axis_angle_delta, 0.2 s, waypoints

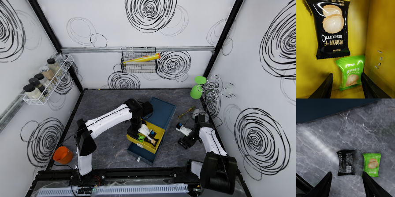R 193 -311 66, 18 20 -96, 72 -70 -1, 61. L 184 5 173, -14 -5 -99, -85 52 10, 57. Camera -158 -36 884, 67 -3 -74, -3 -100 1

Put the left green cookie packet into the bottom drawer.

right position: 0.0 0.0 0.0; rotation: -0.46 0.82 0.34 0.5; gripper: 6.1
left position: -0.5 0.2 -0.2; rotation: 0.52 0.86 0.01 1.6; gripper: 5.6
